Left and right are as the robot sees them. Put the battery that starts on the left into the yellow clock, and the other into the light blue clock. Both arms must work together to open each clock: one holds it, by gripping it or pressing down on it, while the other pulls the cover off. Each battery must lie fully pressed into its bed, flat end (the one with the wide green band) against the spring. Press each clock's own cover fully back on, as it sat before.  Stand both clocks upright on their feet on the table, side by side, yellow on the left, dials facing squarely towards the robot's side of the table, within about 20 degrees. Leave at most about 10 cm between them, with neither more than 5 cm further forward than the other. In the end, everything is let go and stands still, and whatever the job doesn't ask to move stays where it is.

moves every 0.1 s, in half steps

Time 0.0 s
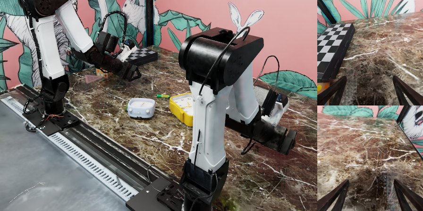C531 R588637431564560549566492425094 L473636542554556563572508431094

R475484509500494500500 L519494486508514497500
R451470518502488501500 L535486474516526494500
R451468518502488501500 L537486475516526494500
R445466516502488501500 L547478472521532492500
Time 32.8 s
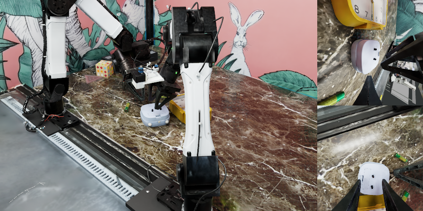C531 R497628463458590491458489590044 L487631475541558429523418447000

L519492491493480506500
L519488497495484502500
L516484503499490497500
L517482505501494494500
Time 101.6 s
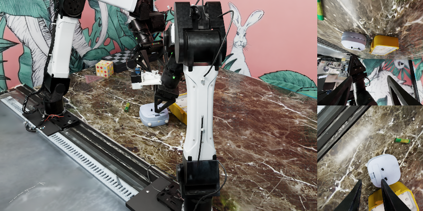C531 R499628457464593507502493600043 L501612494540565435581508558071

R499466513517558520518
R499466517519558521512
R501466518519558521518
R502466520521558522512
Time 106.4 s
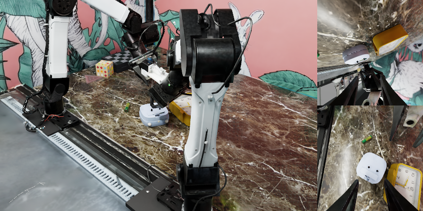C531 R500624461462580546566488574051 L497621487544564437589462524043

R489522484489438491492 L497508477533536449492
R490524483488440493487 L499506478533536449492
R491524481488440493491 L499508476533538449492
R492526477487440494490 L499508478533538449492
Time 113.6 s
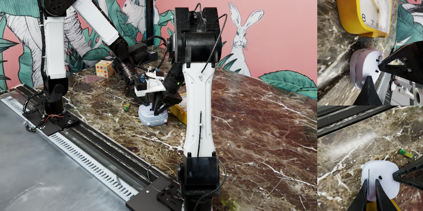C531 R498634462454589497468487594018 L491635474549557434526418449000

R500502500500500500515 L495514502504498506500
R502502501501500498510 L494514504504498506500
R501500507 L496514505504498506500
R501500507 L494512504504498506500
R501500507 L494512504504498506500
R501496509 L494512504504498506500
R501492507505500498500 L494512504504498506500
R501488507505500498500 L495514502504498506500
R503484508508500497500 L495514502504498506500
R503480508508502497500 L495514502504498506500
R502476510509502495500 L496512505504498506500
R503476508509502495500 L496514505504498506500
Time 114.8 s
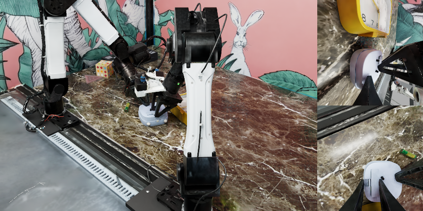C531 R498635461455589495468489594030 L491635474549557434526418449000

R503478508509502495500 L496514505504498506500
R503478508508502497500 L494514504504498506500
R502476510508502497500 L494512504504498506500
R503476508508502497500 L494514504504498506500
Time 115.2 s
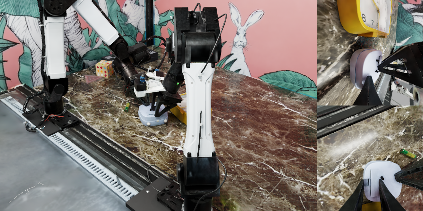C531 R498635461456590496467488594030 L491635474549557434526418449000

R502478510507502499500 L494514504504498506500
R498478506506502502500 L494514504504498506500
R494478504505500504500 L495514502504498506500
R494478504505500504500 L495514502504500506500
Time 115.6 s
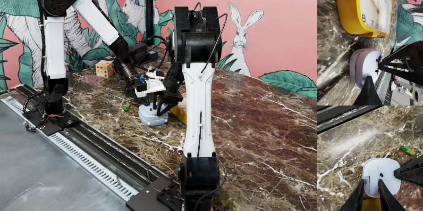C531 R499634462459591499468487594031 L491635474550557434526418449000

R493482501504500506500 L495514502504500506500
R492490499 L494514504504498506500
R493498495498500506500 L494514504504498506500
R493502495496500505500 L494514504504498506500
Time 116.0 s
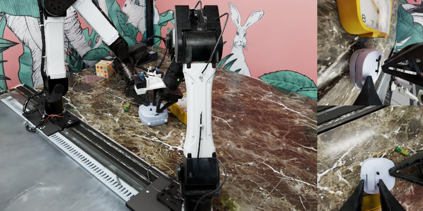C531 R499632463458591501468484593031 L491635474550557434526418449000

R496504494 L495514502504498506500
R498504495 L495512502504500506500
R500504496 L494514504504498506500
R500506496 L494514504504498506500
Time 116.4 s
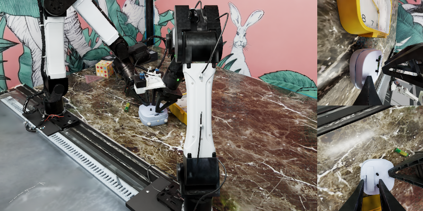C531 R498631463457590501468484593031 L491635474550557434526418449000

R502506494 L494512504504498506500
R502506496 L495514502504500506500
R502506496 L494514504504498506500
R501504498 L494512504504498506500
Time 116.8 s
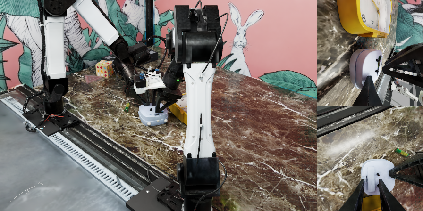C531 R498631462457590500468484594031 L491635474550557434526418449000

R501504498 L494514504504498506500
R501504498 L495514502504500506500
R502504501 L495512502504500506500
R502504501 L495512502504500506500
L494512504504498506500
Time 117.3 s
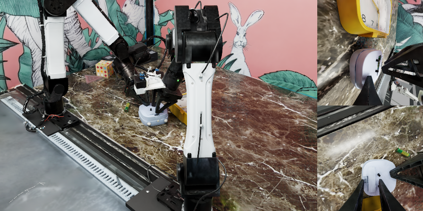C531 R498632462457590500468485594031 L491635474550557434526418449000

L494512504504498506500
L494512504504498506500
L494512504504500506500
R501506503498496499500 L495514502504500506500
R502512505496492500500 L495512502504500506500
R503518503494492499500 L495512502504500506500
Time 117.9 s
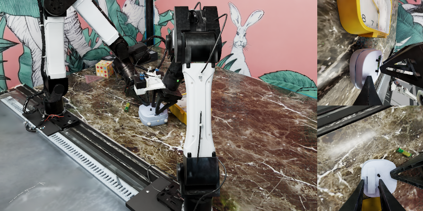C531 R498633463457590497468487594031 L491635474550557434526418449000

R503518497496494498500 L494512504504498506500
R503512493496494498500 L494514504504498506500
R504512495 L494512504504498506500
R505518493497496497500 L495512502504500506500
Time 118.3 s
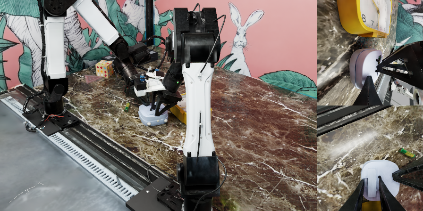C531 R498635463456590495467489594031 L491635474550557434526418449000

R507520494495496496500 L495514502504500506500
R507520494497496497500 L494512504504498506500
R507518494497496497500 L494512504504498506500
R506518496497496497500 L494512504504498506500
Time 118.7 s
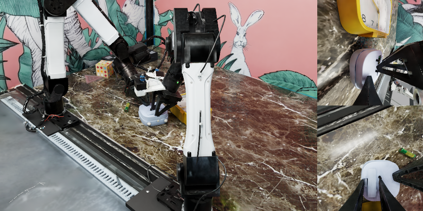C531 R498635463456590495467489594031 L491635474550557434526418449000

R506518496497496497500 L494512504504500506500
R507518494497496497500 L494514504504500506500
R506518496498496495500 L495512502504500506500
R506516496 L495512502504500506500
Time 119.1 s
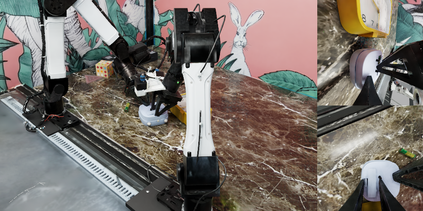C531 R498635463456590494466489594031 L491635474549557434526418449000

R505514498499496497500 L495512502505500504500
R506514496500498496495 L494512504505498504500
R506514496500496496495 L494512504504498506500
R505514498500498496495 L495512502504500506500
R507514499500498496495 L495514502504500506500
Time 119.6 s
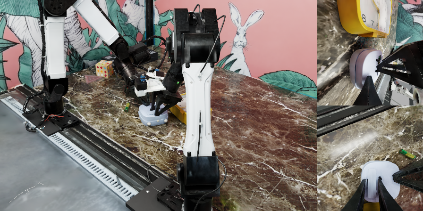C531 R498635463455589494465489593025 L491635474549557434526418449000

R507514499498500495495 L494514504504498506500
R506512496498500495495 L494512504504498506500
R507512494498500495495 L494512504504498506500
R506512496498502495495 L495512502504500506500
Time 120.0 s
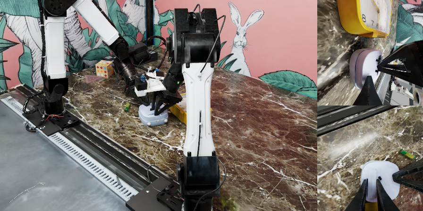C531 R498635462455589494465488593019 L491635474549557434526418449000

R508512497498502495495 L495514502504500506500
R507512499498502495495 L495512502504500506500
R507512499498502495495 L494512504504498506500
R505512498498502495509 L494512504504498506500
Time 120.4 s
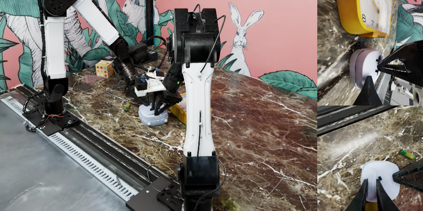C531 R498635462455589494465489593019 L491635474549557434526418449000

R507512499 L494512504504498506500
R507512499 L494514504504498506500
R507512499 L494512504504500506500
R507512499 L495512502504500506500
R507512499 L495512502504500506500
R507512499 L495512502505500504500
R507512499 L494512504505498504500
R507512499 L494514504504498506500
R507512499 L494514504504498506500
R507512499 L495512502504500506500
R507512499 L495512502504500506500
R507512499 L495512502504500506500
R503500499501500498500 L494512504505498504500
R501490498502500501500 L494512504505498504500
R501482498504500500500 L494512504504498506500
R500476500 L495514502504500506500
R500468500508500501500 L495512502504500506500
R501460498511500500500 L494512504505498504500
R501450498513500501500 L494512504505498504500
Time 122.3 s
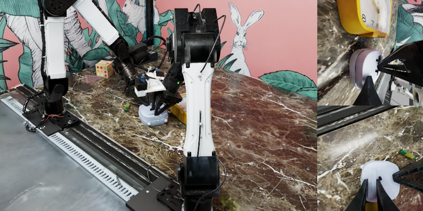C531 R498635462455589495465488593019 L491635474549557434526418449000

R498440499515500500500 L494514504504498506500
R500430500517500501500 L497508501503500503500
R498424499519500502500 L500502500500500500500
R498422499518500503500 L498494499501500498500
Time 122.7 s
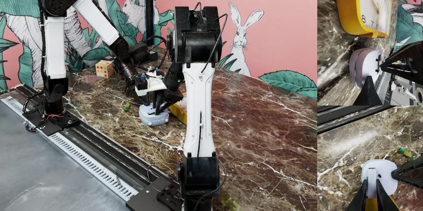C531 R499632462457590498464485592019 L491635474550557434526418449000

R494424499517500505500 L498486499502500496500
R500436480512506507500 L498474499506500492500
R506446457507510509500 L498462499507500488500
R511452444503514512500 L498452499509500484500
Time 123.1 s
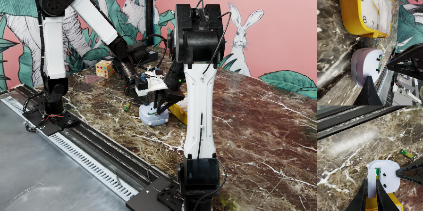C531 R500631457458591498465486593019 L491635474550559437527420446000

R515450450505518513500 L502442496507502479500
R514452456507522514500 L505438493504504476500
R509454454506522516500 L507438490501504477500
R506454455506522516500 L513440486513506486500
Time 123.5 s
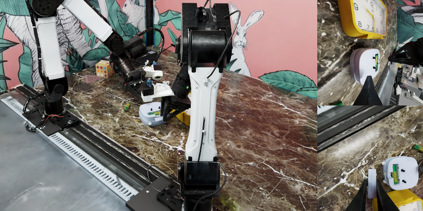C531 R505631446458591498474490596019 L490631475553561441524423442000

R506454457507522518500 L518440479523506497500
R506456457507522518500 L525440476533504503505
R504458454507522518500 L535438480539502506505
R504460456506520518500 L533448484540498508505
